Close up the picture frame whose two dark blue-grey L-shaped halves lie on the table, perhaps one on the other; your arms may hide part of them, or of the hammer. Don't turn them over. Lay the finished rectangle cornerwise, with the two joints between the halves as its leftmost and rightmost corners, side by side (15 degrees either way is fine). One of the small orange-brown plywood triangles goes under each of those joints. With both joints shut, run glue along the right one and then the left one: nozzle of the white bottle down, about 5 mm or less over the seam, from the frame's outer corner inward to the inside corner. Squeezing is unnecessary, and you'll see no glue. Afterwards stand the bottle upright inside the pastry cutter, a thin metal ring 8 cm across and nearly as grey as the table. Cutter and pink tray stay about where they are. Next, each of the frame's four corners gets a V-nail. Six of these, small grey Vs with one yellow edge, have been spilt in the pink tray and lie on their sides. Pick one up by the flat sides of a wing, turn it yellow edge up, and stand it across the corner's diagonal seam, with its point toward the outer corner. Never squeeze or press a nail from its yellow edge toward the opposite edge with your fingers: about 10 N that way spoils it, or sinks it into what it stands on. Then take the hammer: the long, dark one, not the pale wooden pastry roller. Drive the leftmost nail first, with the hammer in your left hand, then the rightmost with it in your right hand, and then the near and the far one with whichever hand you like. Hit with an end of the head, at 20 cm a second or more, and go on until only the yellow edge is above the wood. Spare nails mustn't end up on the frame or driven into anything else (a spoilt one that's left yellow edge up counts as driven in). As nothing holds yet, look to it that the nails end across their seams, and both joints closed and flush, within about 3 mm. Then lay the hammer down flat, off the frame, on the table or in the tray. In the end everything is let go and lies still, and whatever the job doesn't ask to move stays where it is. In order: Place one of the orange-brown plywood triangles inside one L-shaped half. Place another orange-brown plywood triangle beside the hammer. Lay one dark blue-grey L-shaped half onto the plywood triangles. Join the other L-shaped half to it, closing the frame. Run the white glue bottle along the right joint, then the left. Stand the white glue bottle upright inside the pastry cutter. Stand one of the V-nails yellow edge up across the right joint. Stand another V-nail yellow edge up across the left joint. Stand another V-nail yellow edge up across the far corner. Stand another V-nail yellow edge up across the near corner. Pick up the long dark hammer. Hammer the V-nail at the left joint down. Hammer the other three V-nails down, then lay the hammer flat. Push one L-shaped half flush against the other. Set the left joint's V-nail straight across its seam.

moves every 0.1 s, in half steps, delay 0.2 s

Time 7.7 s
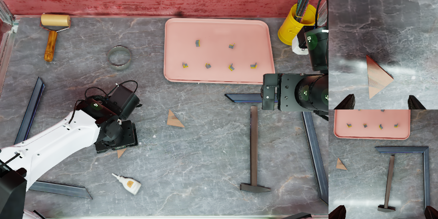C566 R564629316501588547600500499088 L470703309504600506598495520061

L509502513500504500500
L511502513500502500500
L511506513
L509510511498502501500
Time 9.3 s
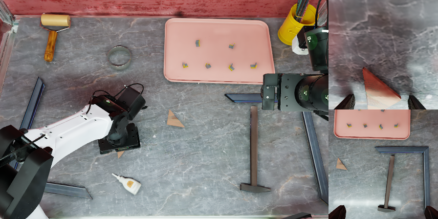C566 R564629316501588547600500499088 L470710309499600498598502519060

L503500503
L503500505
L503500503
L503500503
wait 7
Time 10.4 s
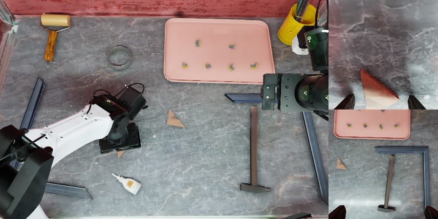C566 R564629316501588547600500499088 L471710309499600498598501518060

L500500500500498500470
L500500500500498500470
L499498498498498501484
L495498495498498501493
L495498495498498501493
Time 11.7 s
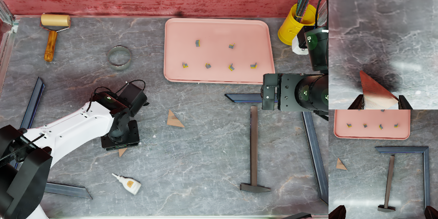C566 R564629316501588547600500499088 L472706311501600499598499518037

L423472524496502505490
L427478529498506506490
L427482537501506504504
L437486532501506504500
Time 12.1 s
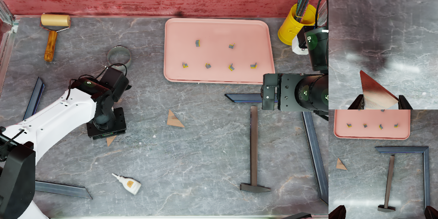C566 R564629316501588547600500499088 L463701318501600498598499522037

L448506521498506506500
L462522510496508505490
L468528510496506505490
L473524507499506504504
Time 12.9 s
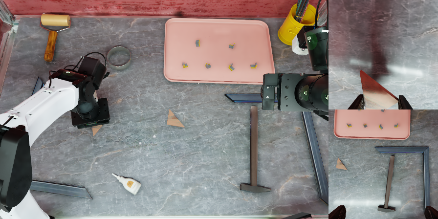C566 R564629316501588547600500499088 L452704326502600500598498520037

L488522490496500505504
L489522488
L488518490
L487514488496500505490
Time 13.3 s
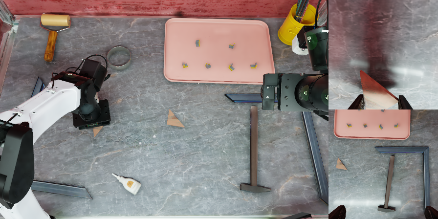C566 R564629316501588547600500499088 L452707326502600500598498520037

L489508488
L487506488496500505504
L487506488496500505500
L487506486496500505500
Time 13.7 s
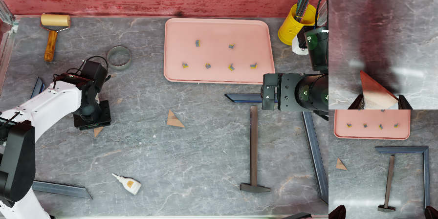C566 R564629316501588547600500499088 L452708326502600501598498519037

L489504488496500505490
L490500493
L492498498499500502504
L495498496
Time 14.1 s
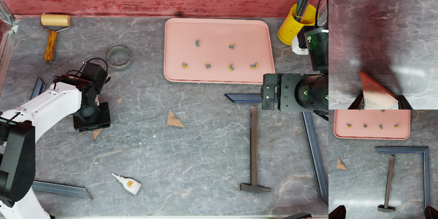C566 R564629316501588547600500499088 L451709325501600499598500520037

L495498496
L497498497498502501490
L499496498
L501496498500500500504
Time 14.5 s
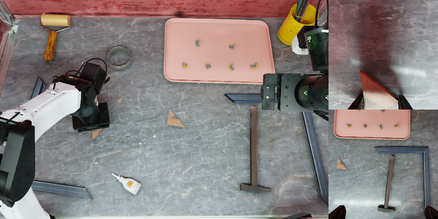C566 R564629316501588547600500499088 L450709325500600499598500519037

hold
hold
L502496501501500498490
hold
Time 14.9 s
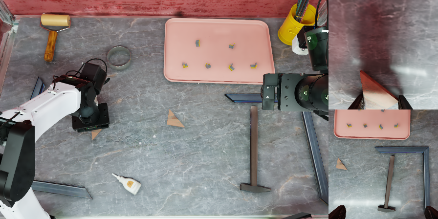C566 R564629316501588547600500499088 L450709325499600499598501519037

L501496502501500498504
L501496502
L501496502501500498516
L503496503501500498515
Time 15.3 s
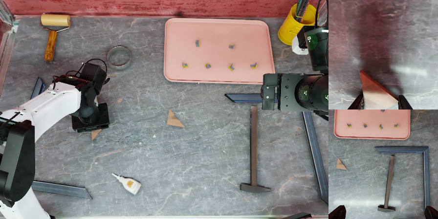C566 R564629316501588547600500499088 L450709324499600498598501519037

L503496503502500499510
L505498505
L505498505
L505498505
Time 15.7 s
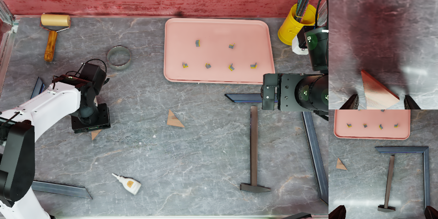C566 R564629316501588547600500499088 L450709324499600497598502519051

R468540510494490498495 L505464505
R435578517488478497495 L503432505
R410614524481470495493 L486398504
R404620531481470495500 L466384501
R402618538483470495493 L443398488
R400618538484470498495 L431416480491500504500
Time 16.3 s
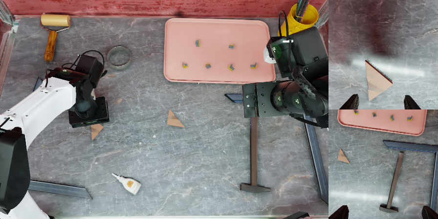C566 R554641317498592540599497511080 L450699327501600502598499519051

R398618535484468498493 L441440475486504504500
R397620533484466498495 L455454477489506503500
R396622529482466499493 L474474480491506502500
R397624527480464498495 L486486484493504502500
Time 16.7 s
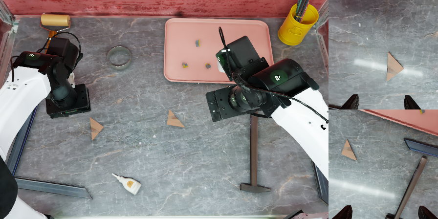C566 R539660323497595530596495527072 L440685327500600502598499522051

R400626523480464498493 L495494488496504501500
R398622523480464498500 L499496496
R406600523483466501495 L501496498
R413582521485470502500 L500496500
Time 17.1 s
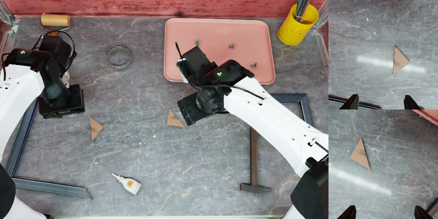C566 R524681327497598518590495544063 L438683325500600499598500520051

R436562513489476503500 L500496500
R453550505489480501500
R474532495490486499500
R486518492492492500500
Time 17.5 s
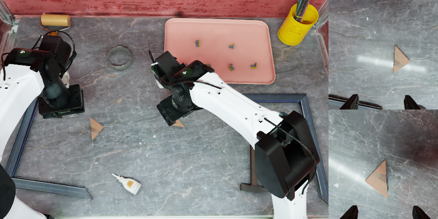C566 R512694332495599511583498556059 L438682325500600499598500519051

R495512488492494500500
R499510487492496500500
R499510487492496500500
R499510487492496500500
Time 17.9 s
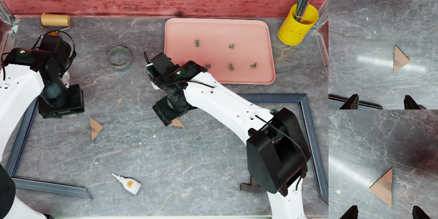C566 R509696333494599511581498558059 L438682325500600499598500519051

R499510489492498498500
R500508492
R502506492
R504502493
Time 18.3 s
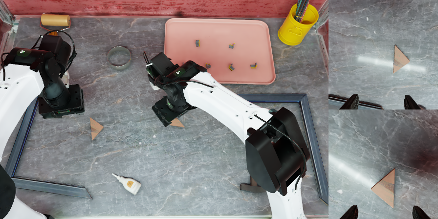C566 R509696332494599509581500559059 L438682325500600499598500519051

R503500497
R502500499
hold
hold
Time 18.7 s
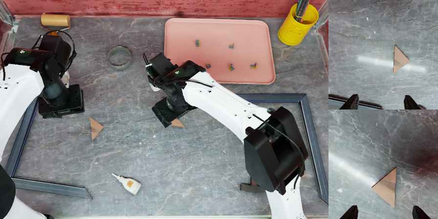C566 R509697331494600507580500559059 L438682325500600499598500519051

hold
R501518498498500499500
R499532498495502496500
R499542496493502494500
R499544496491502493500
R498530499495502496500
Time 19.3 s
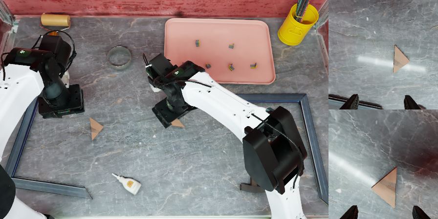C566 R509699331496600506580500559059 L438682325500600499598500519051

R495518505
R495512505500504500500
R495514505500504500500
R495518505498502499500
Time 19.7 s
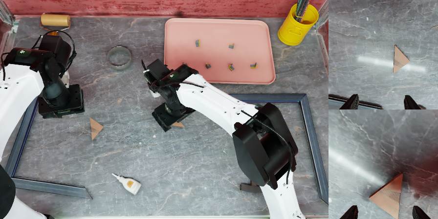C566 R509704330499600502580500560059 L438682325500600499598500519051

R496520505
R496516507
R496508505
R496504505
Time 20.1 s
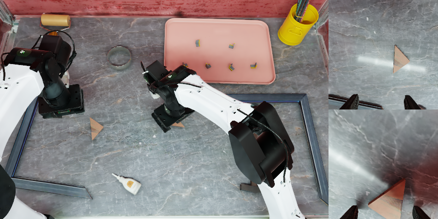C566 R509707330500600500580500560059 L438682325500600499598500519051

R496502505
R496502505
R496502505
R497502503
R499502504
hold
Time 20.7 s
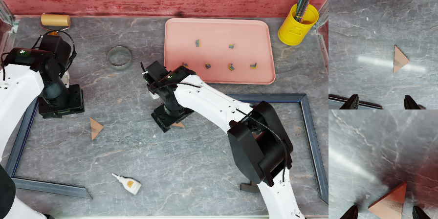C566 R509707330500600501580500560059 L438682325500600499598500519051

hold
hold
hold
R500500500499502498470
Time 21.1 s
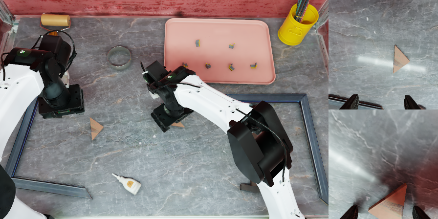C566 R509708331499600501580500559059 L438682325500600499598500519051

R500500500499502498470
R502500499499500498484
R507500496499500498493
R507500496499500498493
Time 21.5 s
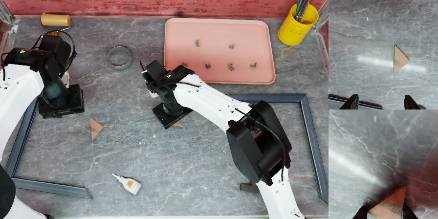C566 R508708331499600501581501559037 L438682325500600499598500519051

R505500495499500498493
R505500495
R505500495
R505470495
R504442495
R524428495
R539422501
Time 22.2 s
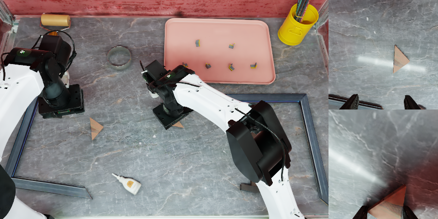C566 R508707330500600499581501559037 L438682325500600499598500519051

R578438495505498504490
R611454496505496504490
R629470499505496504490
R624480509510494507490
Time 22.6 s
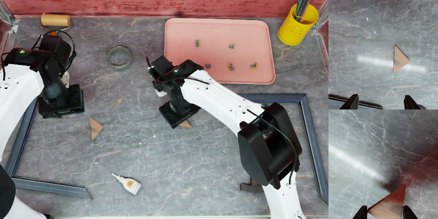C566 R516700328502600497582500558037 L438682325500600499598500519051

R606482514512490508490
R596482515514488508490
R569480520514488508490
R553482517515488506490
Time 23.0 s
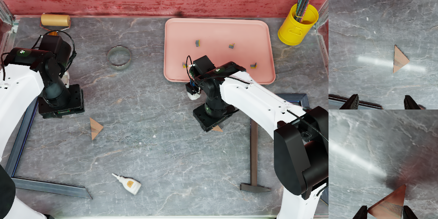C566 R539700325503600493583501556037 L438682325500600499598500519051

R527482516513488506490
R510482515513490506490
R499482516513492506490
R500482515512494503490
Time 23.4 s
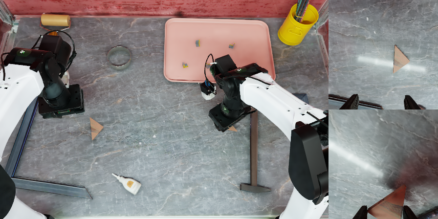C566 R548700325501600495582502558037 L438682325500600499598500519051

R500480515512496503490
R500480515512496503490
R499482512510498503490
R500490508506500502490
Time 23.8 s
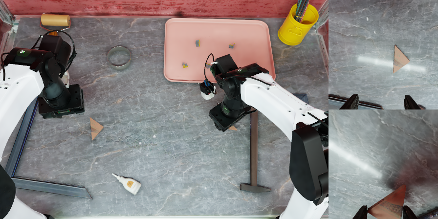C566 R547699326501600497580501560037 L438682325500600499598500519051

hold
hold
hold
R501518498
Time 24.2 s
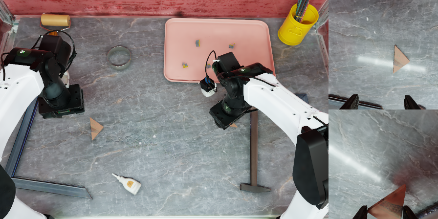C566 R547697327499600500580500560037 L438682325500600499598500519051

R501532498
R501538498
R499538502
R498530506
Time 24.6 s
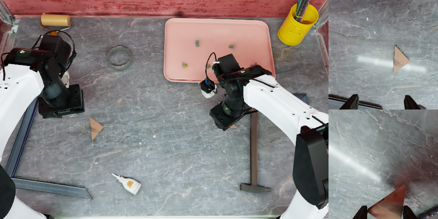C566 R547699327499600500580500560037 L438682325500600499598500519051

R499530504
R499532502
R501538498
R501540496494500498490
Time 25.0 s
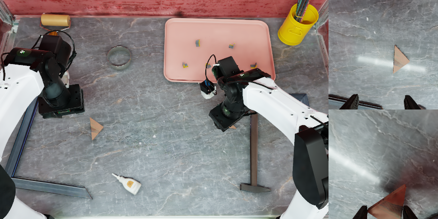C566 R547701328499600502580500560037 L438682325500600499598500519051

R501540498
R501534498
R501526498
R501522498
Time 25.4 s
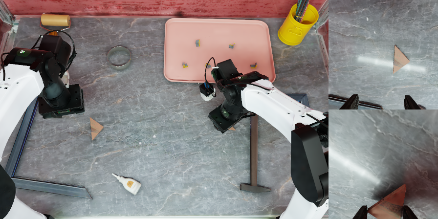C566 R547704327499600502580500560037 L438682325500600499598500519051

R501520496
R501520496494500498490
R502520494494500498490
R502516494
